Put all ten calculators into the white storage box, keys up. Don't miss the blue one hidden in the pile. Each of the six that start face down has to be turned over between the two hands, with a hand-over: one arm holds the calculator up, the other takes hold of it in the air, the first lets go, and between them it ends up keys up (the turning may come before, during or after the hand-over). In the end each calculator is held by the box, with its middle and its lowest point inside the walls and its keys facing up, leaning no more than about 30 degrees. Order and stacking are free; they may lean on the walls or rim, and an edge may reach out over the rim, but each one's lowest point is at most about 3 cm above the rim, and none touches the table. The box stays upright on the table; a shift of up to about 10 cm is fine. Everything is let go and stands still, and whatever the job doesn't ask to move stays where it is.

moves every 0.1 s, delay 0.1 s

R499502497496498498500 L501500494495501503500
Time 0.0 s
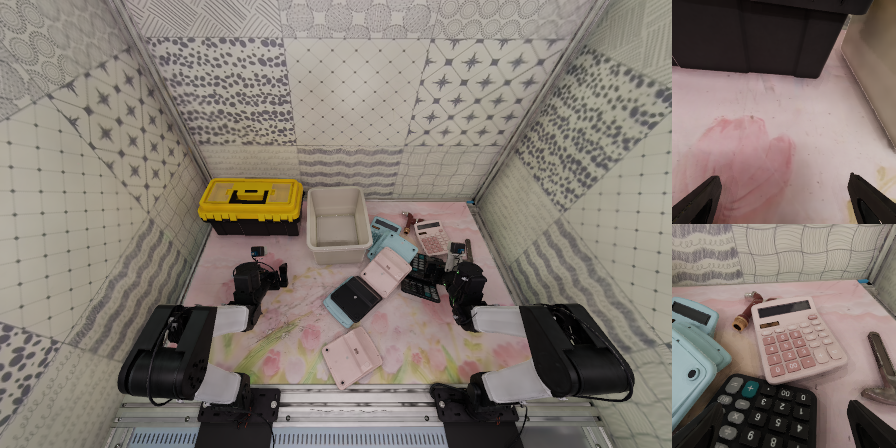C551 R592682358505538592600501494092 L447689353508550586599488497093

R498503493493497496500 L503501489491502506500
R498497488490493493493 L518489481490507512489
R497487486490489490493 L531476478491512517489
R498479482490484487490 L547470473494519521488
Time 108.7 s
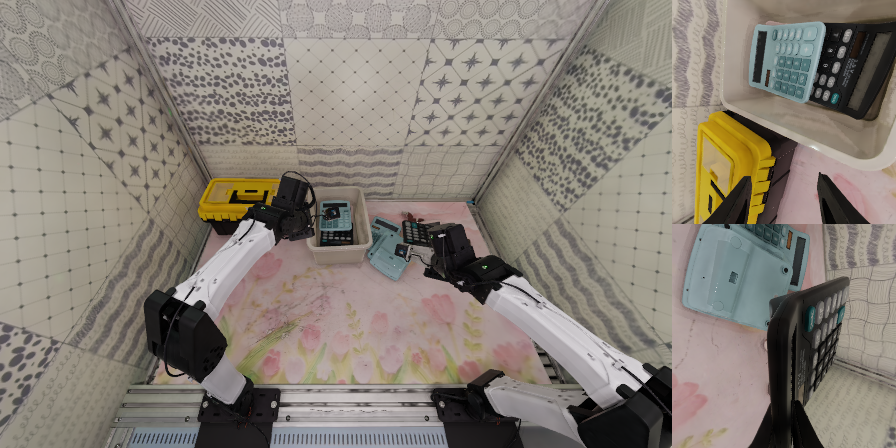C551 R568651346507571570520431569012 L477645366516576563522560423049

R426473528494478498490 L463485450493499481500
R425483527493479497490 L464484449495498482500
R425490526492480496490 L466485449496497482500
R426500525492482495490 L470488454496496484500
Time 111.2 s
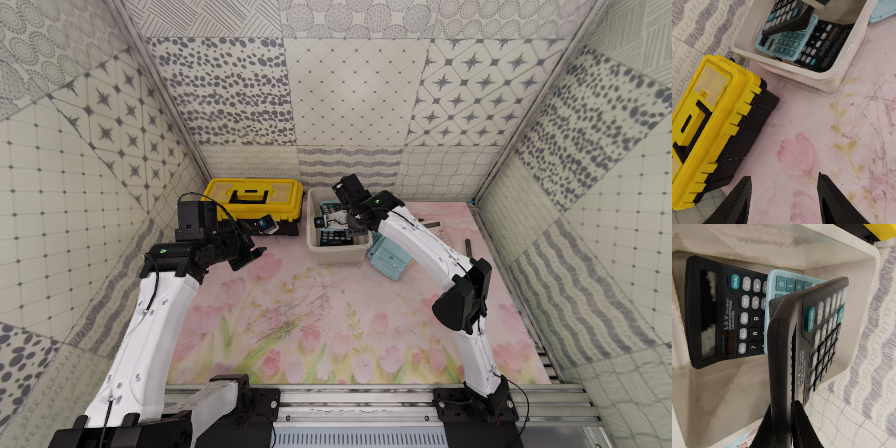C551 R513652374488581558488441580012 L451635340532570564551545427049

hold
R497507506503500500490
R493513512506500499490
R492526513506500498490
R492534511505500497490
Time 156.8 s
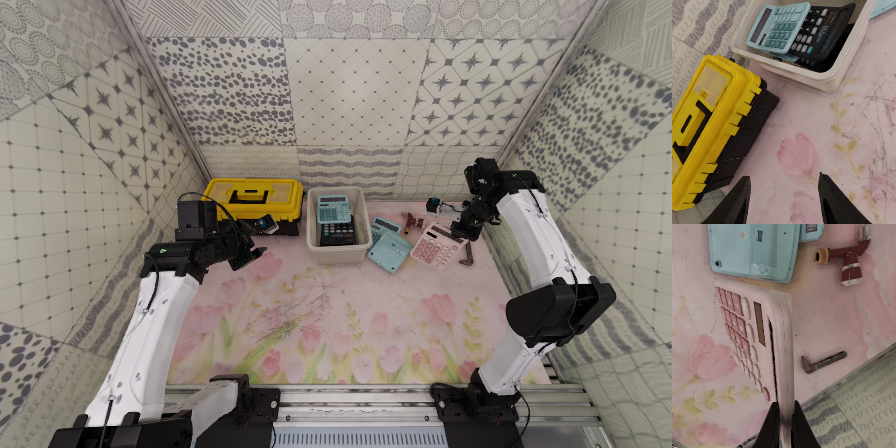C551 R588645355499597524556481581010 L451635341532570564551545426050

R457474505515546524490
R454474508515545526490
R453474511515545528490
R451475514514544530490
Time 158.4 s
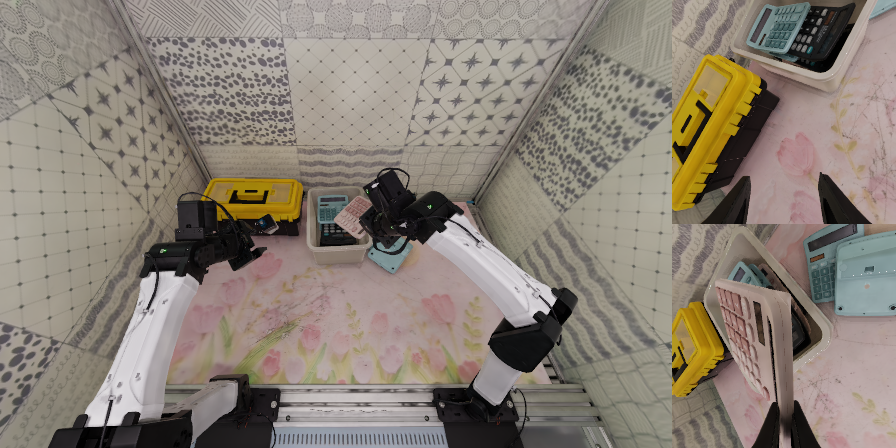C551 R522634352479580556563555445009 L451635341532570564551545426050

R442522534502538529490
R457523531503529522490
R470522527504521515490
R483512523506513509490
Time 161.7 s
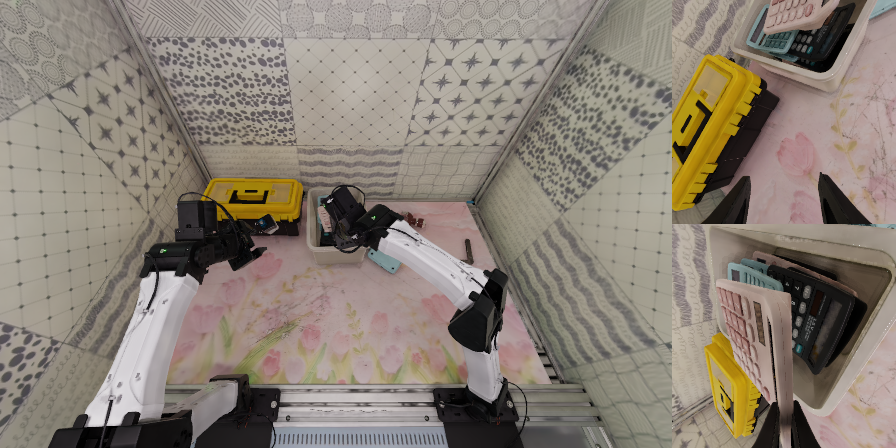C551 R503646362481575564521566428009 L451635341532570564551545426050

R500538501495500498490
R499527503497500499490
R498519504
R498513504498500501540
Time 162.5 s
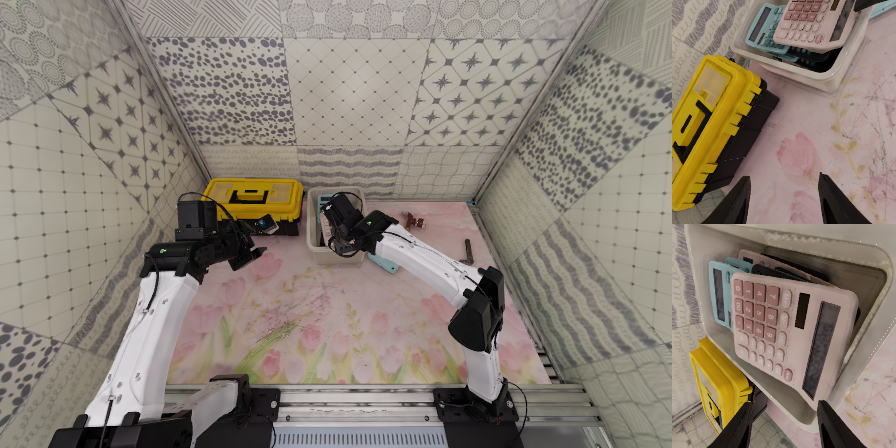C551 R503653362482576562521565427048 L451635341532570564551545426050

R501517499496500498500
R500515498497500498500
R500511497497500498500
R501506497
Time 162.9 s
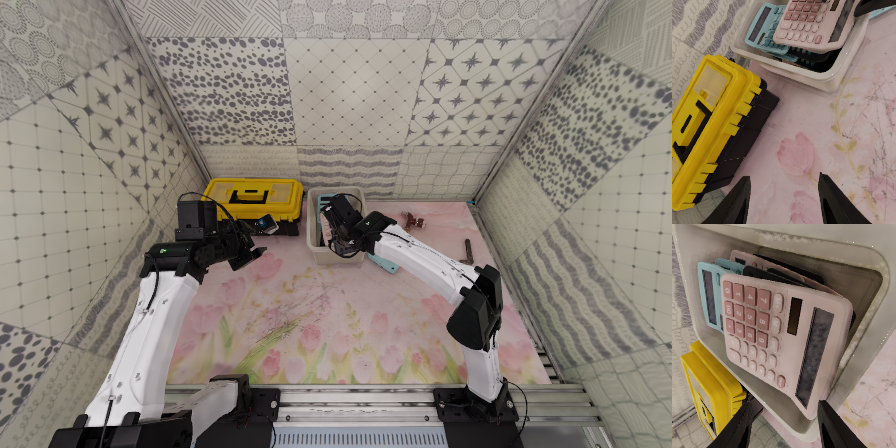C551 R504656362483578560522563425049 L451635341532570564551545426050

R504495492
R506487487498501498500
R509477483498501498500
R511466481498501498500
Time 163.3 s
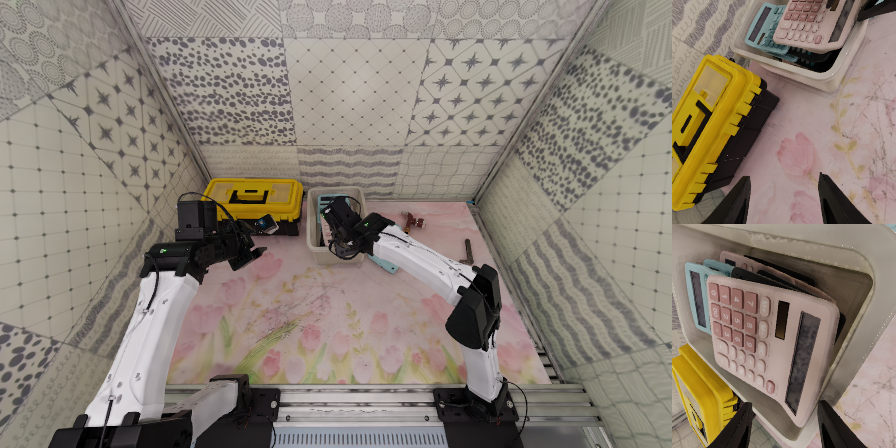C551 R505658361485580558524560424049 L451635341532570564551545426050

R509453484
R507444485
R502446490503500502500
R499459493503500502500
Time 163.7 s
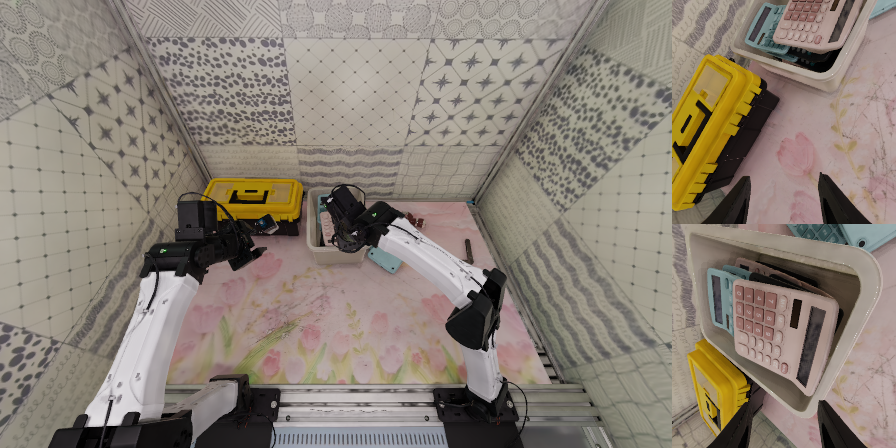C551 R506648359484580558523560423049 L451635341532570564551545426050

R500484494
R500498494498500497500
R501502493498500497500
R501498494
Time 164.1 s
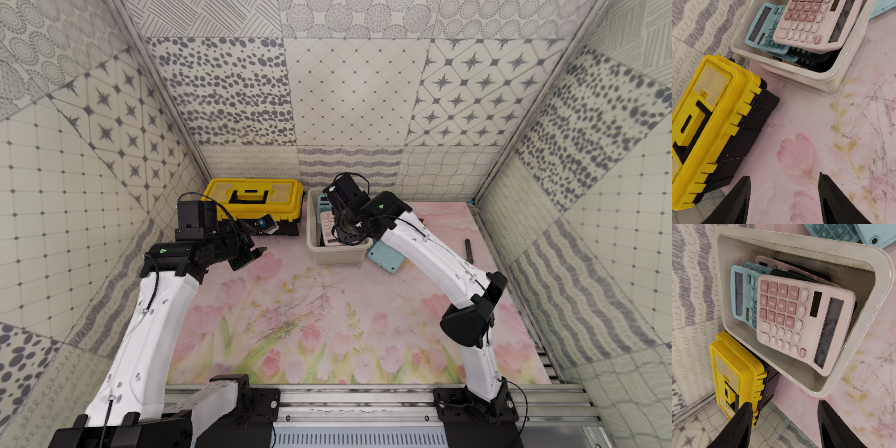C551 R505638359482578560521563425049 L451635341532570564551545426050

R500494494
R500493495
R500493496
R500494498
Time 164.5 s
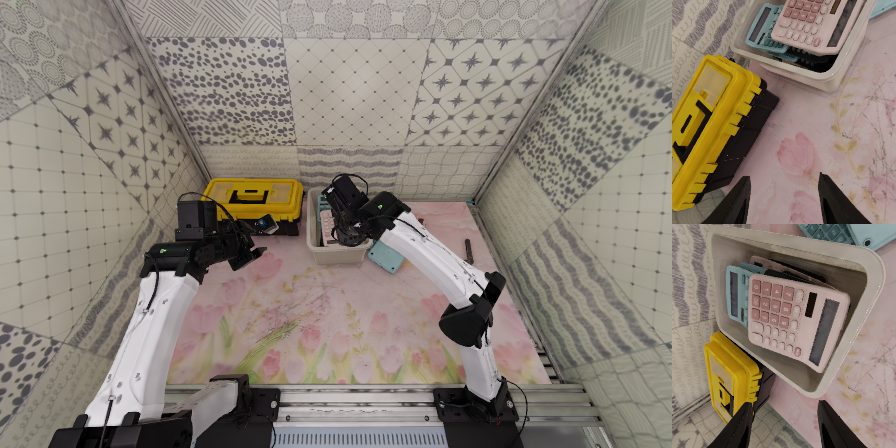C551 R505639358483579559522561424049 L451635341532570564551545426050

R501497499
R502497500
R502496500
R501496501
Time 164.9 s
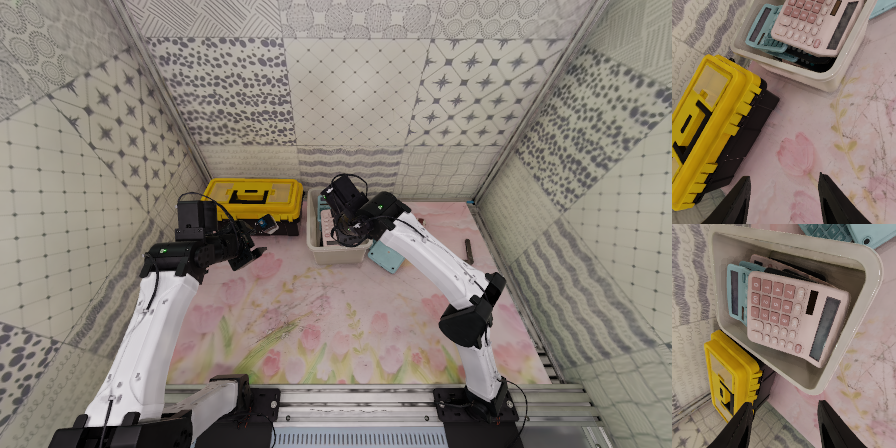C551 R505639358483579559522561424049 L451635341532570564551545426050

R501497500
R501497500
hold
hold
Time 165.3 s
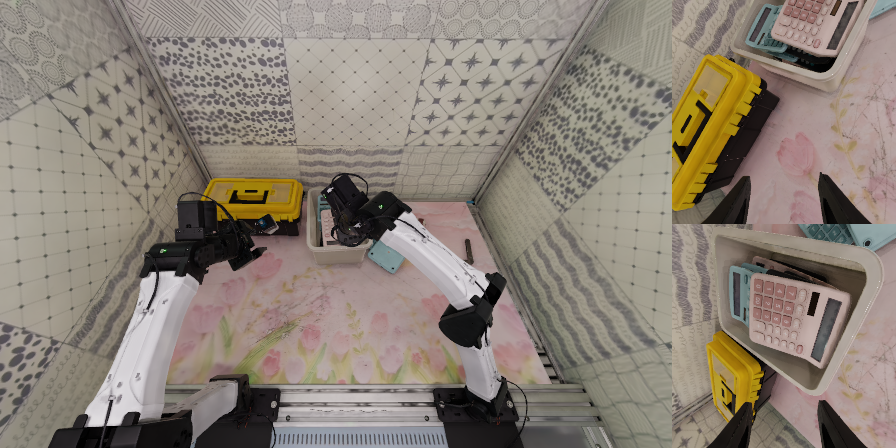C551 R505638358483579559522562425049 L451635341532570564551545426050

R497502511503500501491
R494504522506499503491
R494511535508499502474
R495518543508499501479
R497518548509499501489
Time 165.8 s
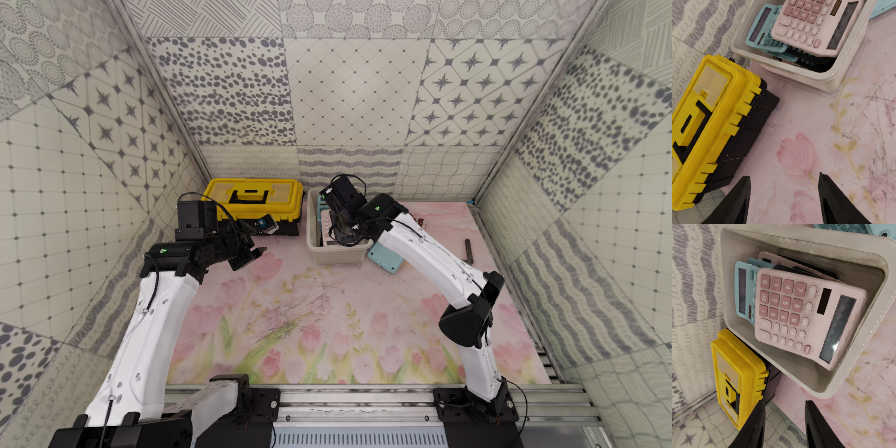C551 R503639362481576563521565427025 L451635341532570564551545426050

R498526551508499500479
R497533550507499498479
R496533549506498498495
R497536545505498499500
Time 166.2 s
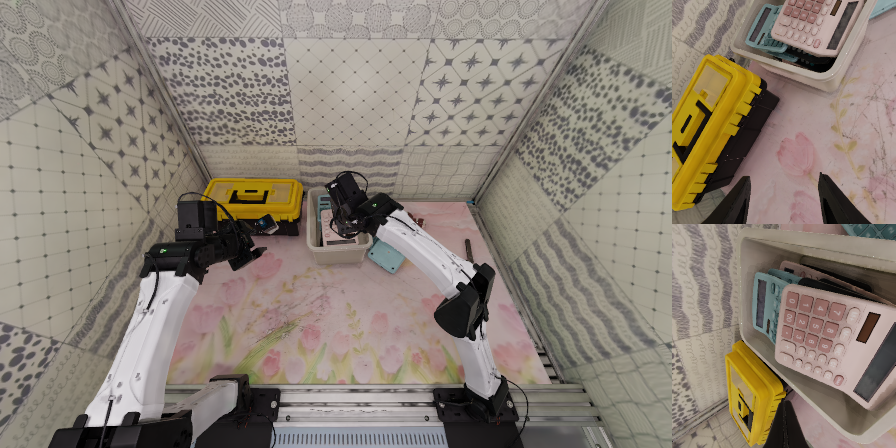C551 R504644375481571568520571432000 L451635341532570564551545426050

R498533541505499499500
R498527534505498500500
R497528523503498500500
R498530515
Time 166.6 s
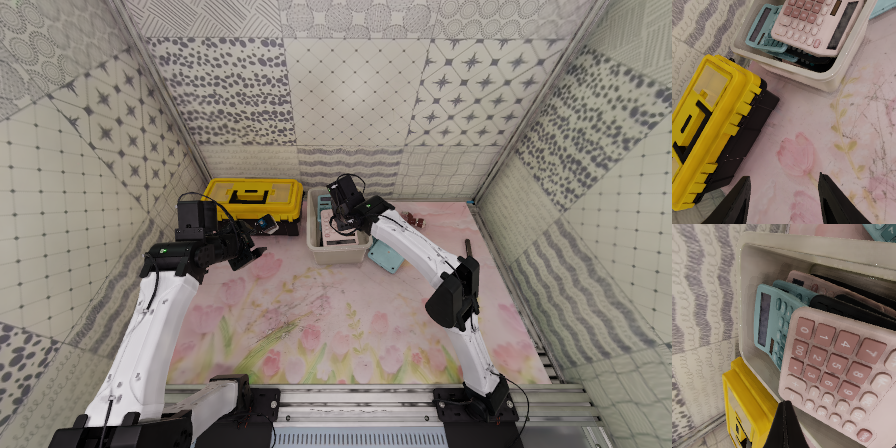C551 R504651384482568571520573435000 L451635341532570564551545426050

R498527510
R499523508
R499518508500499500500
R500517507
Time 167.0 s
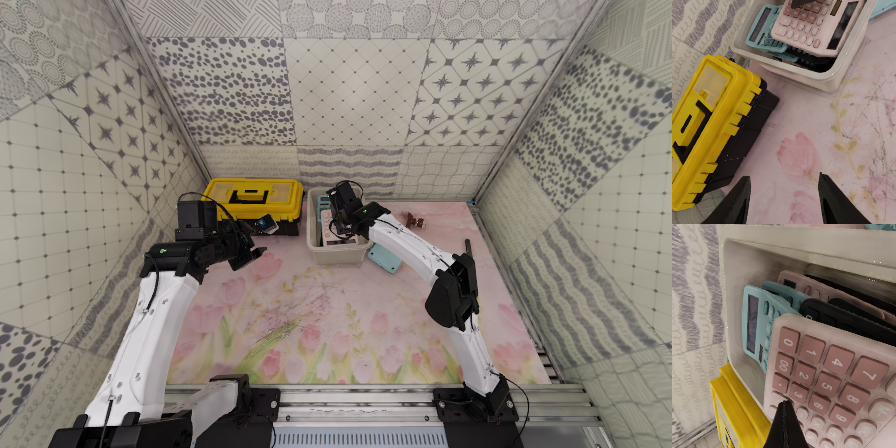C551 R504659386483568571521573435000 L451635341532570564551545426050

R501515507
R502518506
R503519505498499499500
R503516504
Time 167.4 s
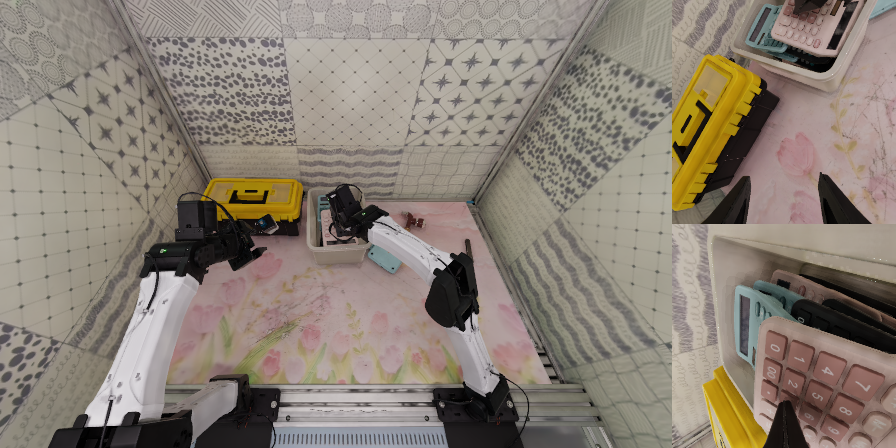C551 R504661386483568571521573435000 L451635341532570564551545426050

R502512505
R502512505
R503510505
R503509505
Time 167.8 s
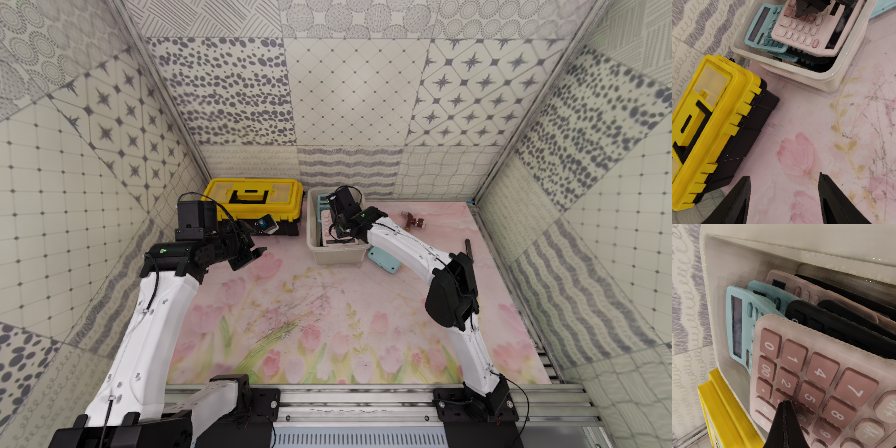C551 R504663386483569571521573435000 L451635341532570564551545426050

R503509505
R503509505
R502509504
R501507502
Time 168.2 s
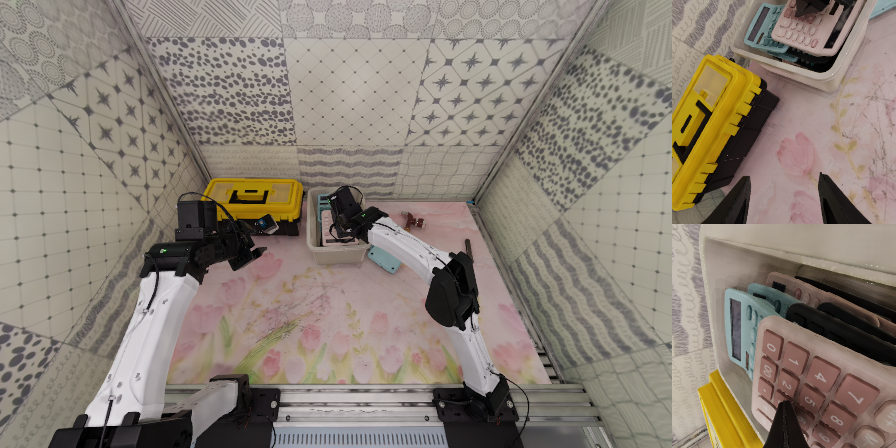C551 R504663386483568571521573435000 L451635341532570564551545426050

R499506500
R498506499
R499506499
R499506499
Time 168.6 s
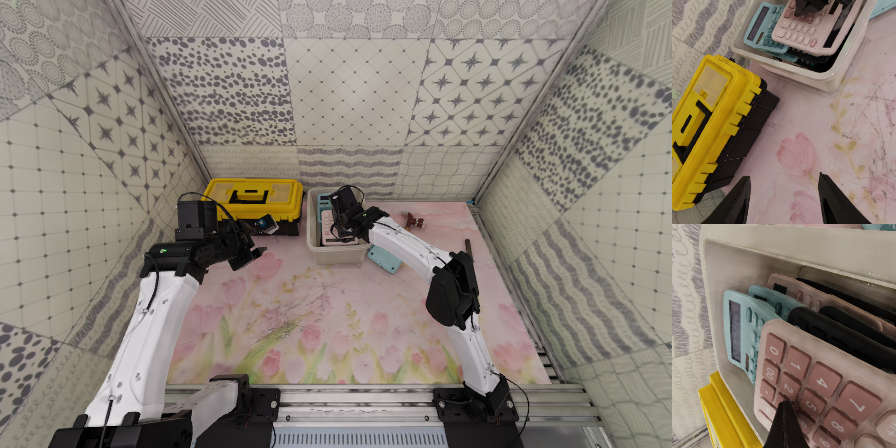C551 R505664387483568571521573435000 L451635341532570564551545426050

R499506499
R499505499
R500505499
R500504499
R500503498
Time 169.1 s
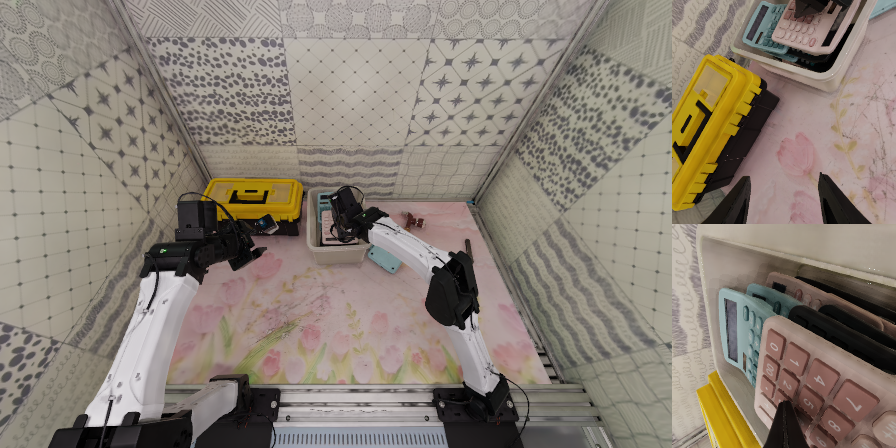C551 R504664387482568571521573435000 L451635341532570564551545426050

R500503499
R500503499
R500503499
R501502498
R501502499
R501502499
R501502499
R501502499
R501502499
R502497496498499497500
R504492493496498496500
R506480492497492492514
R508468493499486490510
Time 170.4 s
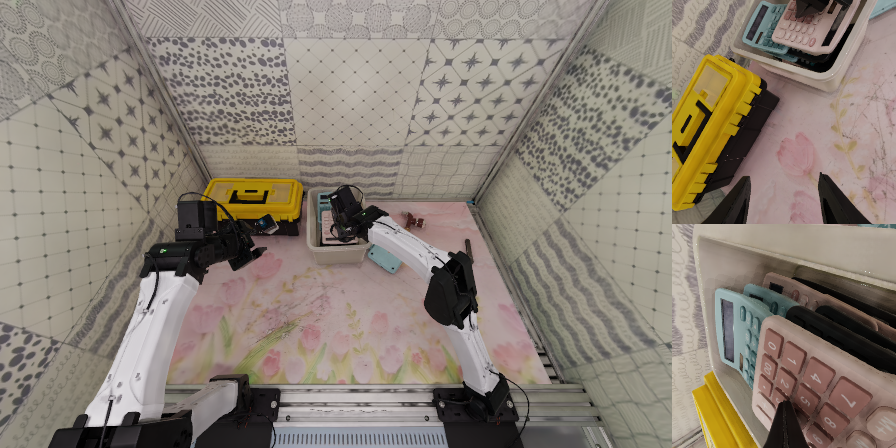C551 R504665387483570569523571434000 L451635341532570564551545426050

R522460491502475485524
R536457491505466482516
R552460488508460479524
R560455485511457479516
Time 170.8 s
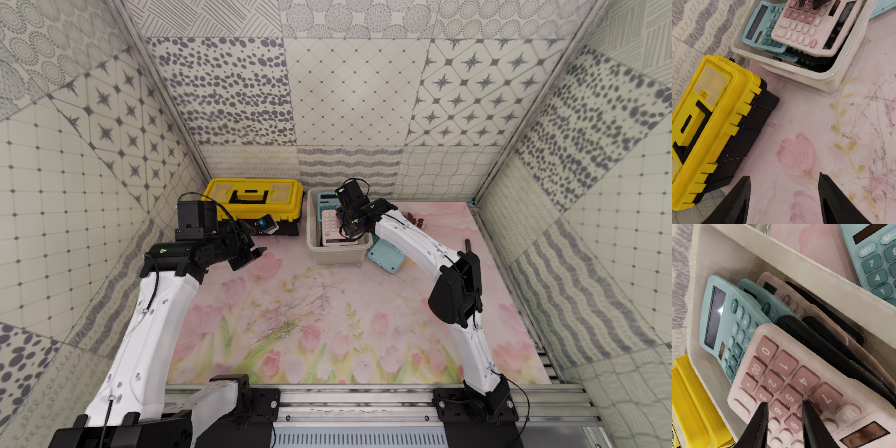C551 R512663383481578559551559438029 L451635341532570564551545426050

R559459485512455480523
R554464487513453480516
R556479489511454477523
R553488490509453476516
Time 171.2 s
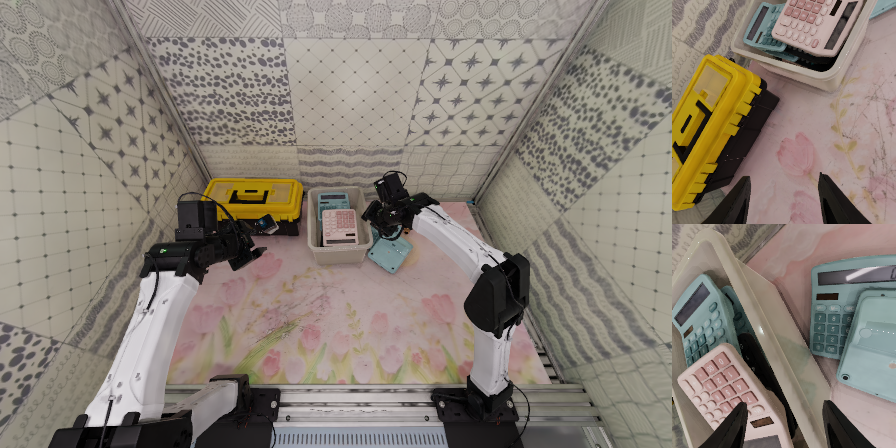C551 R531660378476582551579548461056 L451635341532570564551545426050

R545492491507452477523
R540493491505451477515
R534497493502449479513
R530501496500448480506
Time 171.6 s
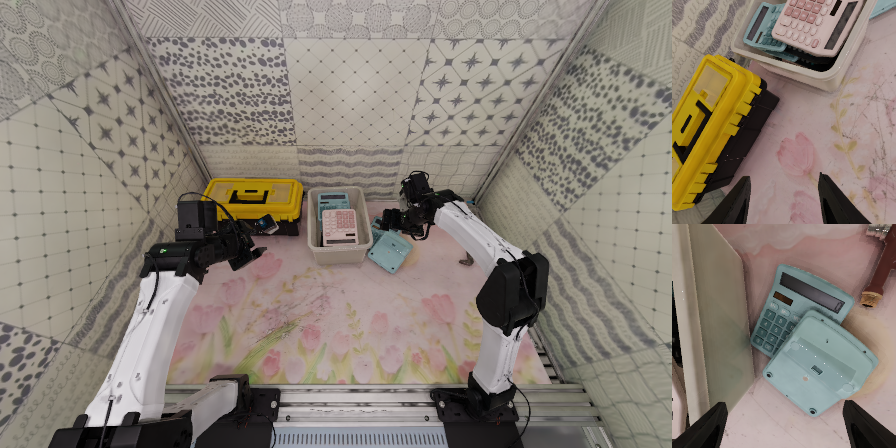C551 R552665375478591536597523504087 L451635341532570564551545426050

R524510500496448483500
R521517498493448484500
R514521502493450488500
R510523504494453492500
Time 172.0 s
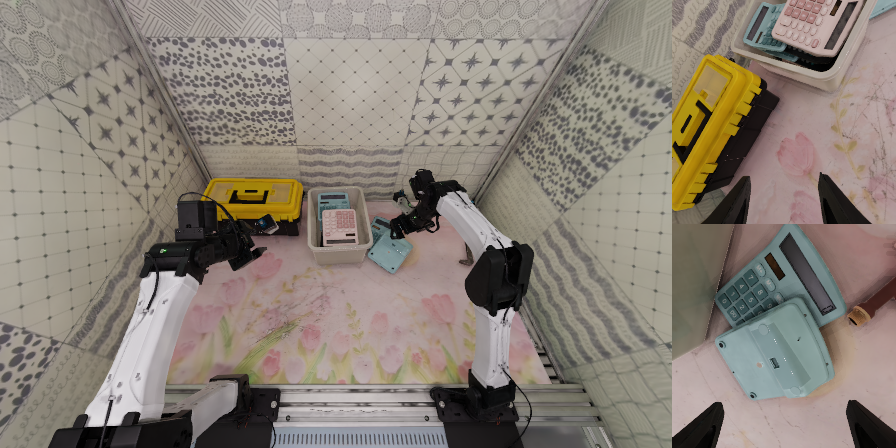C551 R561673376481597517587509548091 L451635341532570564551545426050

R504520507497465496500
R500516509500477500500
R498503506502487502500
R496490507505493503500
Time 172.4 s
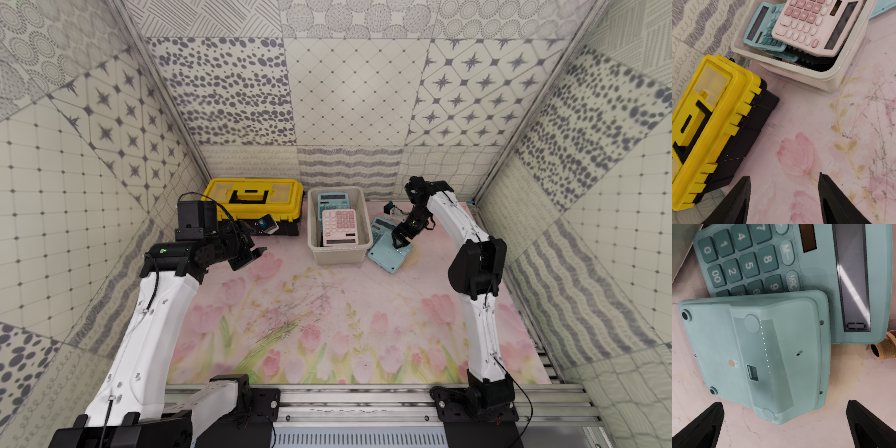C551 R563685378484599502568510573091 L451635341532570564551545426050

R497483508506496503500
R497482509507498503500
R497483508506499503500
R497486508505500503500
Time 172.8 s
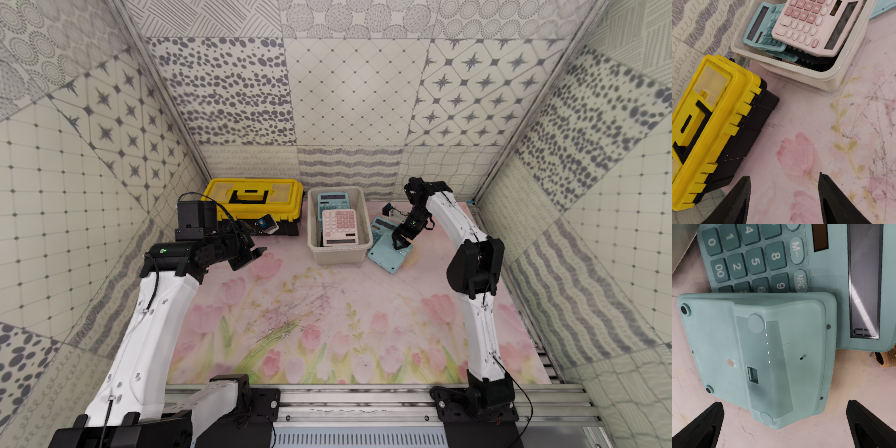C551 R563685378484599501564510576091 L451635341532570564551545426050

R497486508505500503500
R498488506504500502500
R499493502
R500495501
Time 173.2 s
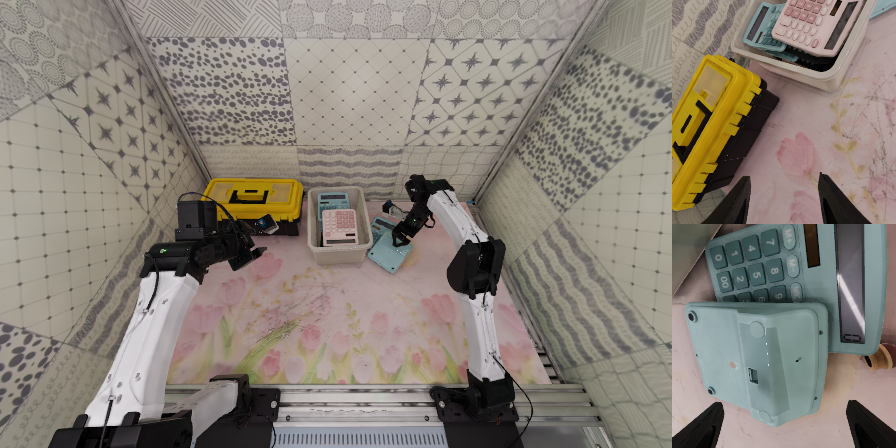C551 R562683379482598504564509576091 L451635341532570564551545426050

R500495501
R500496501
R500496501
R500496501
R500496501
R500496501
R500497500
R500498500
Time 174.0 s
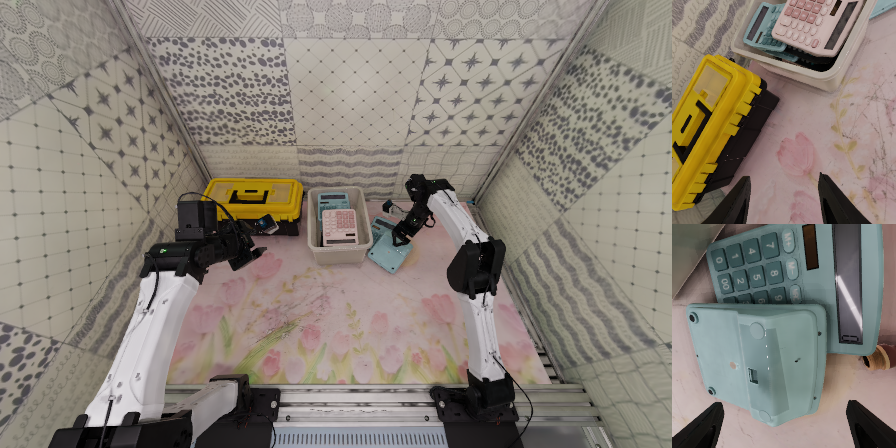C551 R562683380481598504564509577091 L451635341532570564551545426050

R501498500
hold
hold
hold
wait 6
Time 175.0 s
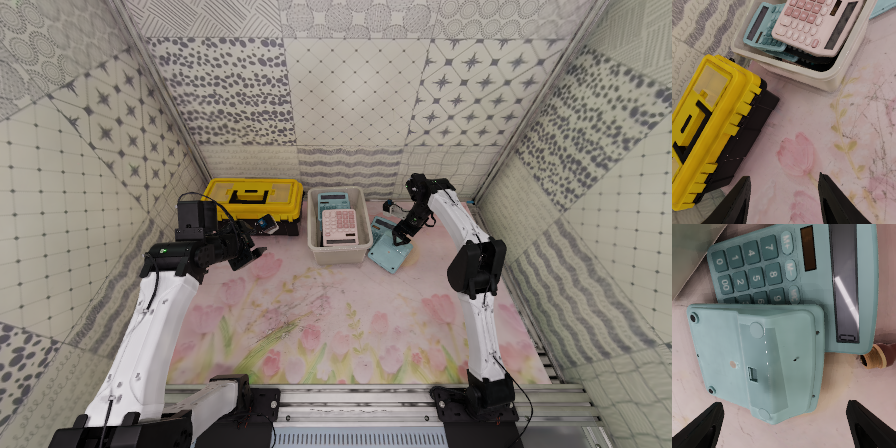C551 R562682380481598505564508576091 L451635341532570564551545426050

hold
R496505504503499505500
R493510509506498509500
R492518508505498509500
R492522510504499507500
R492522508503499505500
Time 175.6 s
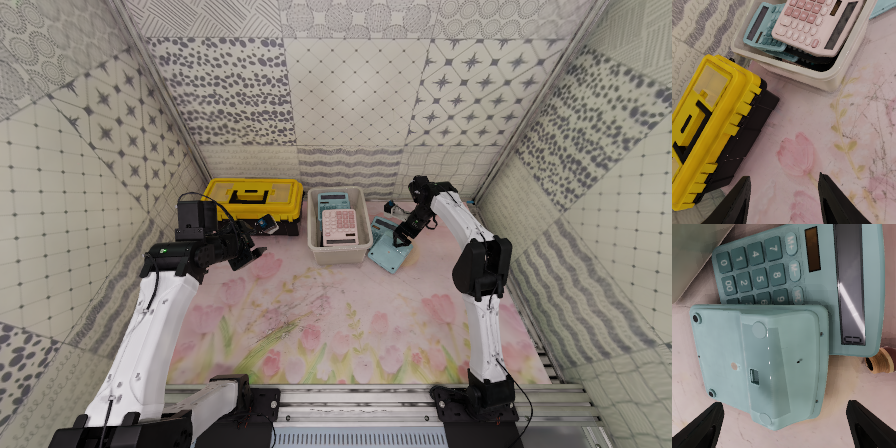C551 R562684380476597507563510577091 L451635341532570564551545426050

R492521505502499504500
R494519503501499502500
R495515502
R495513502
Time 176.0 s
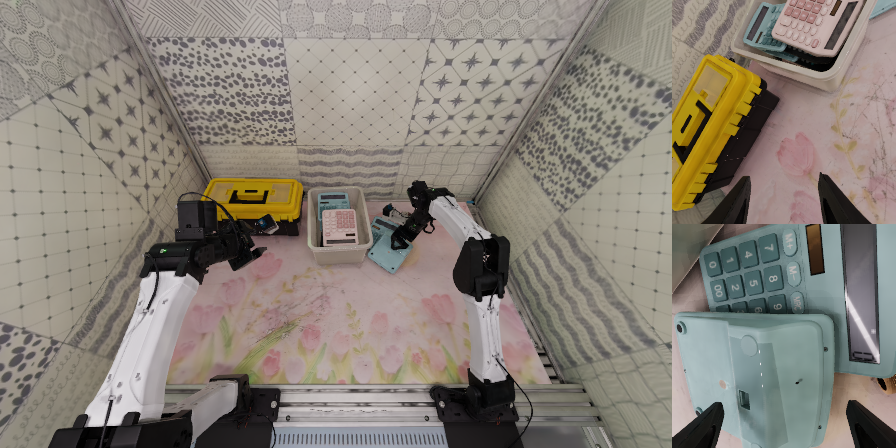C551 R561689380474596507563511577091 L451635341532570564551545426050

R495515499499499501500
R495514498
R496516496498499501500
R496515496
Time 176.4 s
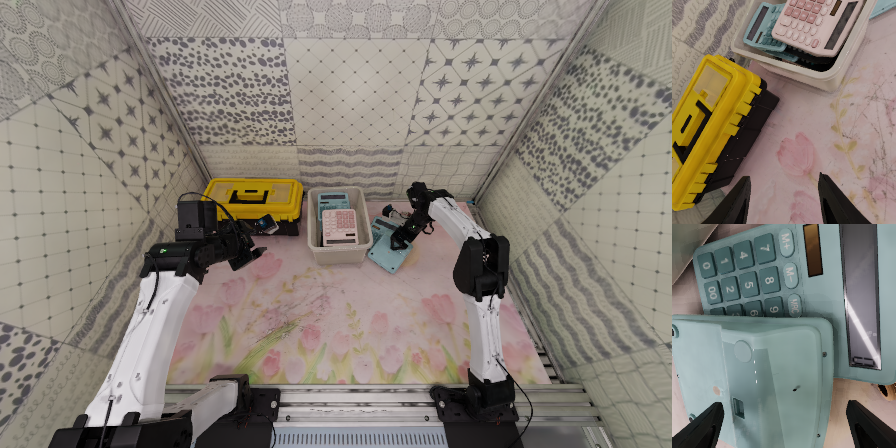C551 R561691381474596508563510577091 L451635341532570564551545426050

R496513497
R496510498
R496510498
R496510498
R496510497
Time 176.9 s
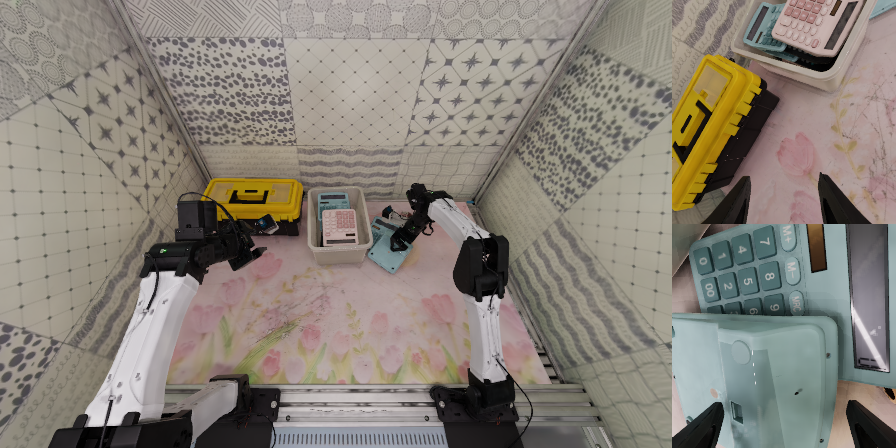C551 R561692380474596508563511577091 L451635341532570564551545426050

R497509498
R498507498
R499505500
R499505499
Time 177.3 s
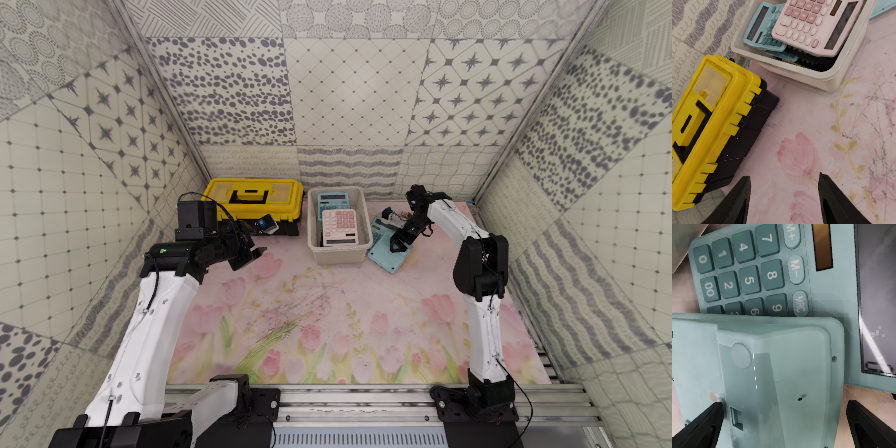C551 R561693380473596507562512577091 L451635341532570564551545426050

R500504499
R500504499
R501504499
R500504499
R500504499
R500504499
R501503499
R501503499
R500503499
R500503499
R500503499
R501503500
R500503500
R500503500
R500503500
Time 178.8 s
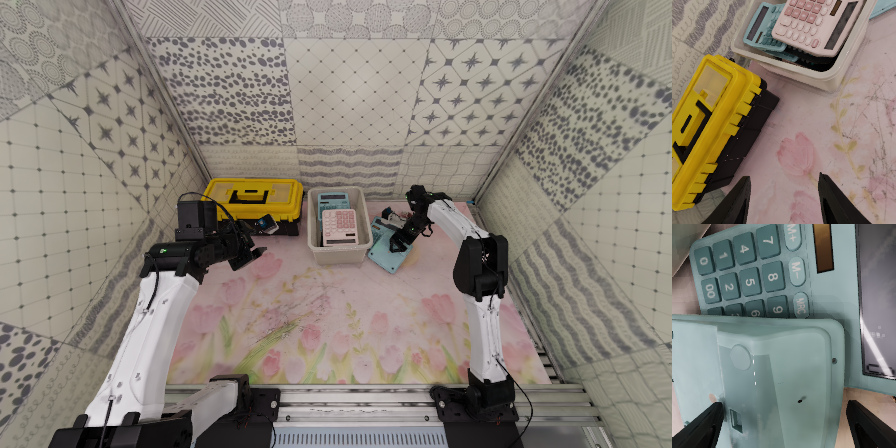C551 R560693380472596507562512577091 L451635341532570564551545426050

R501503501
R500503499
R498504498
R497504495
R496504492
R497504493
R500503495
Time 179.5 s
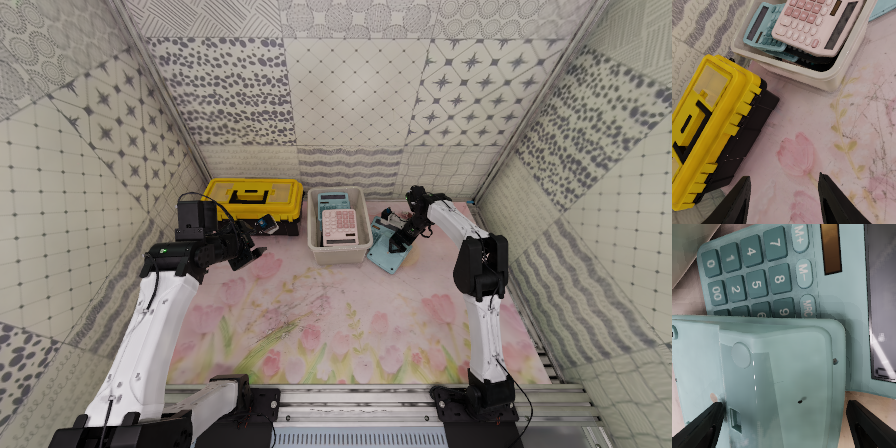C551 R559694379470595506562514577091 L451635341532570564551545426050

R501503497499500497491
R502503498499500497491
R503503500500501496486
R505503503501501496490
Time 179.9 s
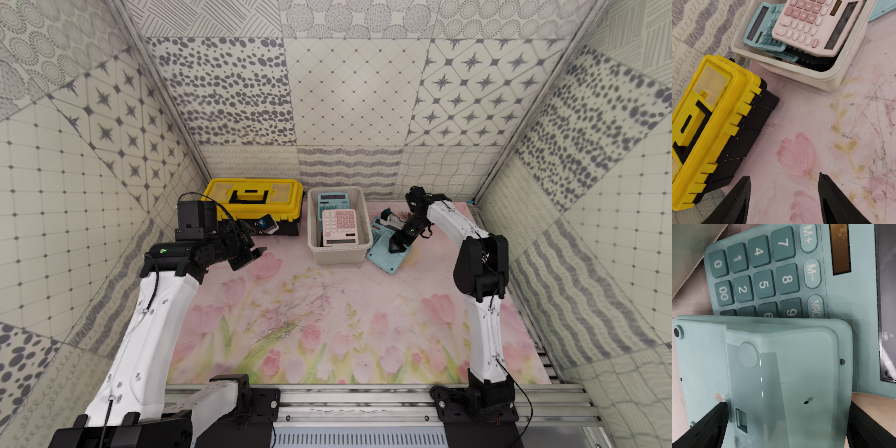C551 R559694379469595506561515577083 L451635341532570564551545426050

R506503503501501496474
R506505503501501496477
R507506502501500495479
R507506502501500495479
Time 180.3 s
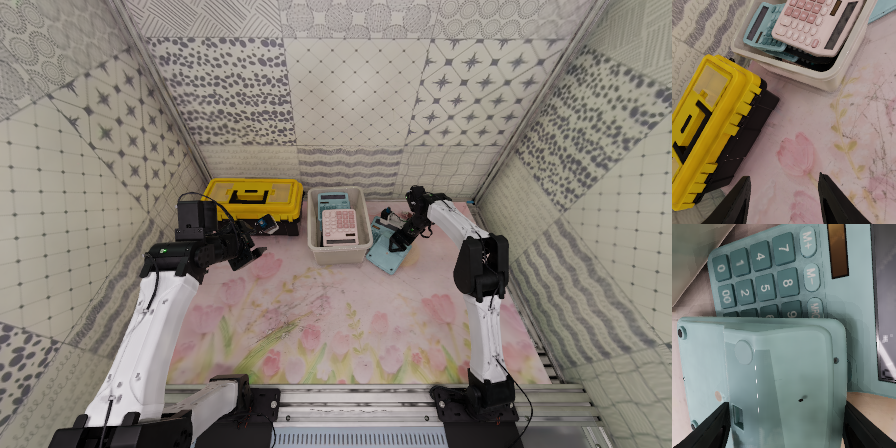C551 R558693379468595506562516577078 L451635341532570564551545426050

R506506502501500495479
R507506502501500495490
R507506502501501495490
R506506502501501495490
R506506502501500495490
R507506502501501495490
R506506502501501495490
R507506502501500495490
R507506502501500495490
R507496499499501495490 L503499498499500498500
R508486497498501495490 L505498496498500496500
R510470504503504496490 L509496494497501493500
R512456510509508498490 L513494491497501490500
R522436513518516503490 L517490488496502487500
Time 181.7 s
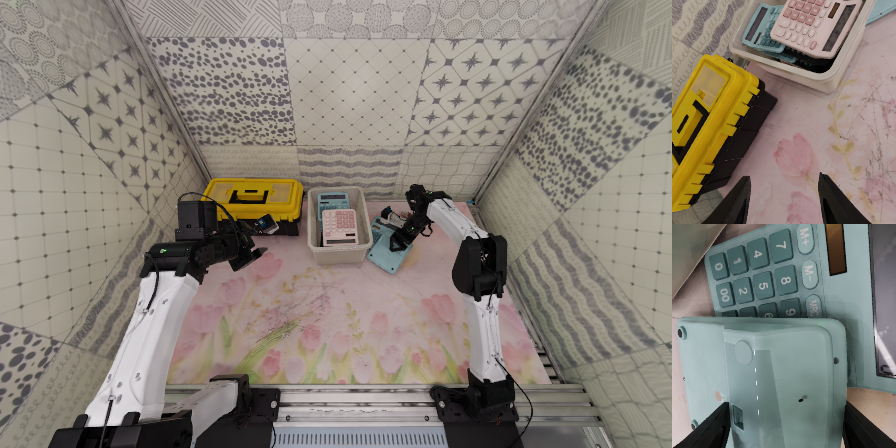C551 R559692379471596505562515577078 L451635340534570563552542426050

R530415515527524507490 L520486486495502485500
R537395510535530511490 L524482483494503483500
R536383510541533515490 L526478482494504481500
R514383502543529520490 L527477480493504479500
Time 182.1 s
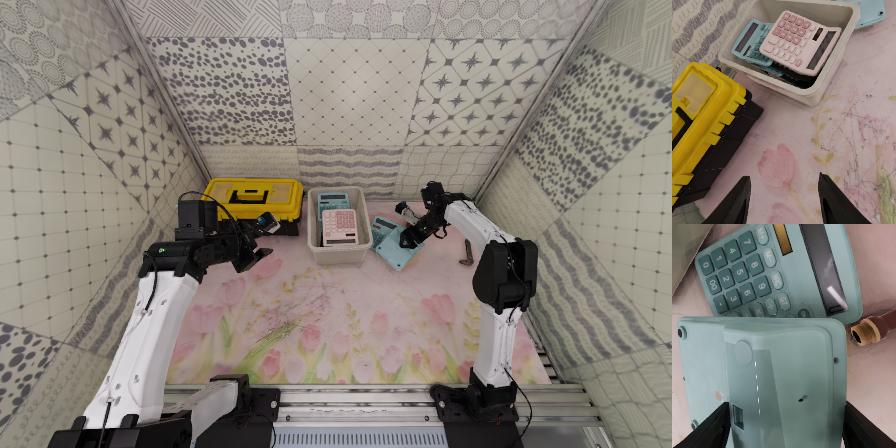C551 R569680377473593523577507563078 L456633337543568559556532423050

R494389494542525523490 L527477479492504479500
R465399488538515526490 L527477478491504479500
R442405484536507528490 L527475477491504479500
R424409484534499530490 L526475476491504479500
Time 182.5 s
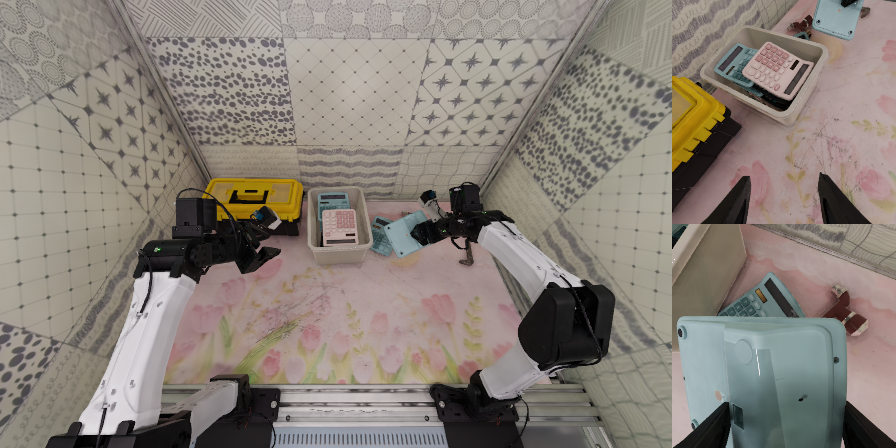C551 R570658370469577556589503545078 L463628333557563553558516420050

R419413482531494531490 L525475476491505478500
R419414482530492534490 L524474476490505479500
R419413480529490537490 L524474476490506479500
R422413475529489541490 L524474477490507480500
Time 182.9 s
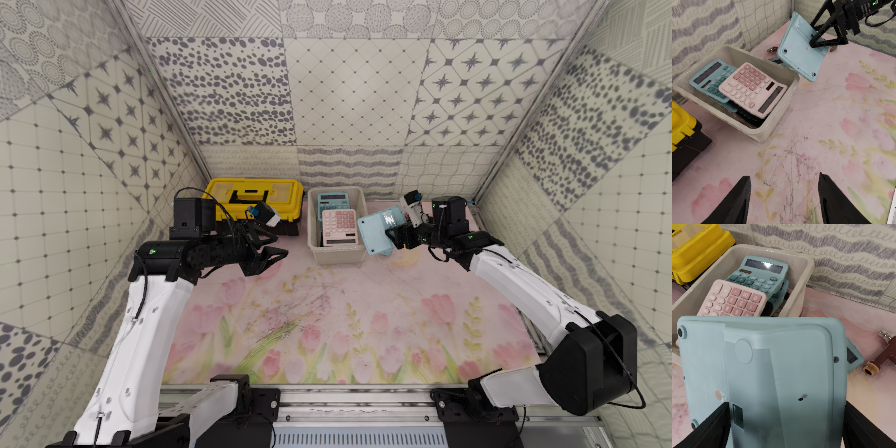C551 R545647363451557566585514551078 L470622328569555546557498418050

R425409472530488544490 L523477478490507481500
R439412469530488548490 L523480482492508484500
R450412467531489550490 L522483486493508486500
R467418466529489551490 L520488490495508490500
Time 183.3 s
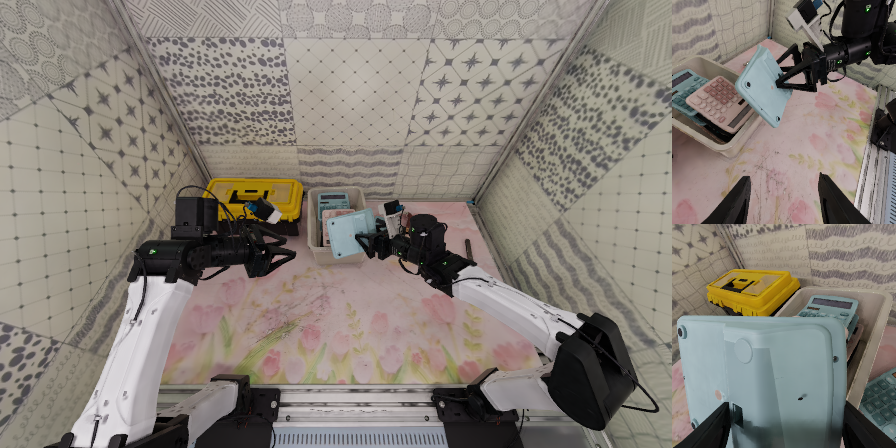C551 R521642354430530565572531563078 L476618324580547537550482415050

R476421466528489551490 L518492495497508492500
R483429467524488548490 L515496499498506495500
R486435466521488545490 L512498501499505496500
R488441470518489536490 L508498501499503497500
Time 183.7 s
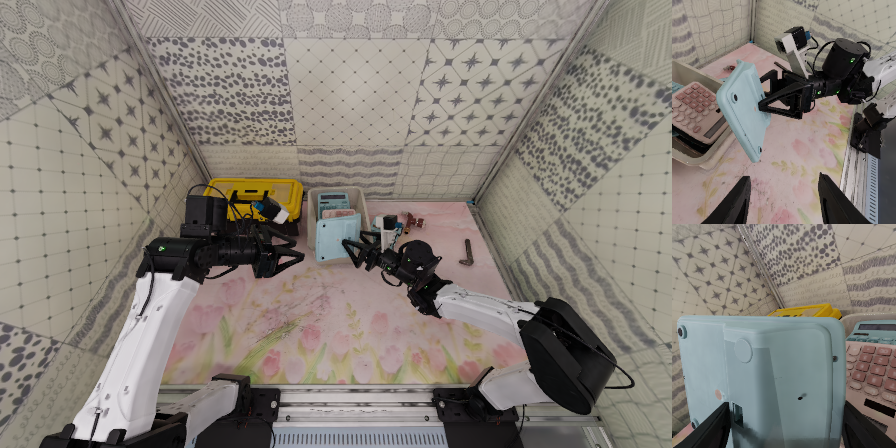C551 R511640348421498561554545571078 L481617322585544530543476413050

R489446474515490529490 L504498501499502497500
R497447479514493522490 L503498500
R503449483512495517490 L502499500
R505451485512497514490 L502499500
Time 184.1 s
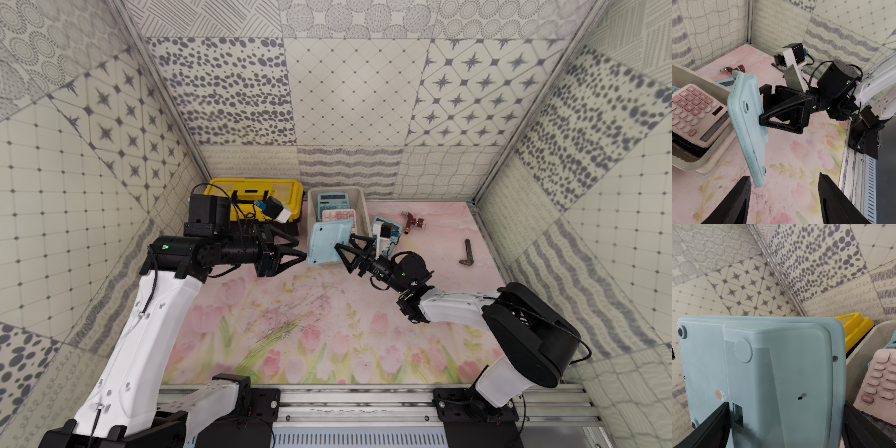C551 R506639345419482556541551576077 L482617322586543529542475413050

R505455486511497512490 L502499500
R505457486510498511490 L502499500
R505459487510498511490
R505462487509498510490
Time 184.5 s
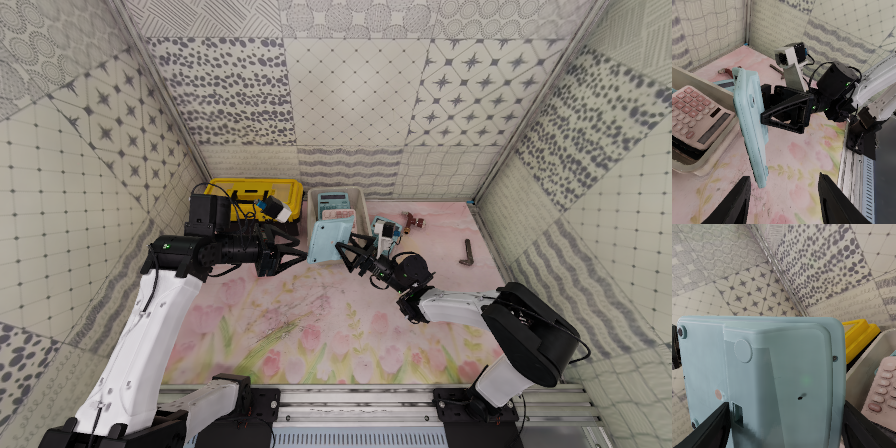C551 R506637344419478555539551577077 L483616322586542528541474413050

R505466489508498508490
R505473492506499506490
R503485496504500503490
R500496500
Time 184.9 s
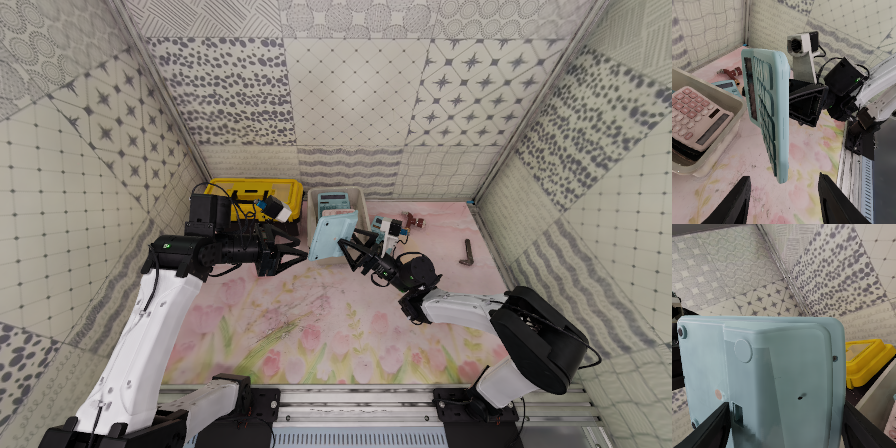C551 R507627341421467551533548582077 L483616322587541528541474412050

R498503502
R498504502
R498504503
R498504503
R498504503
R499504503
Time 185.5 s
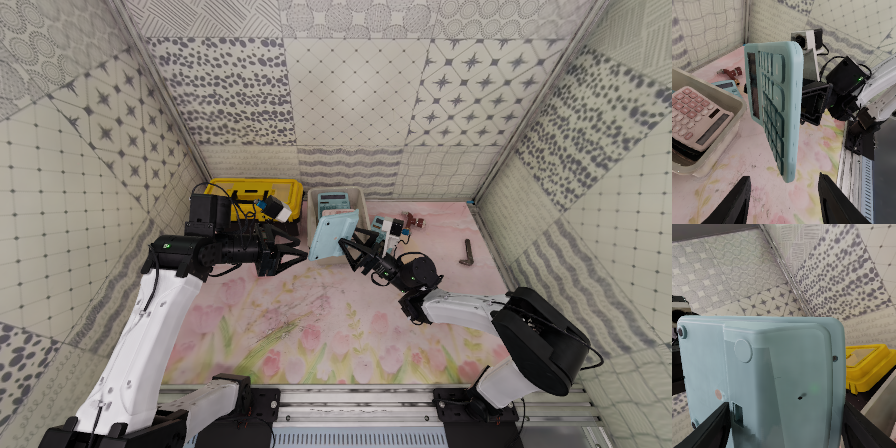C551 R507626341421466550532547582077 L483616322587541528541474412050

R499505502
R499504502
R499503502
R500503501
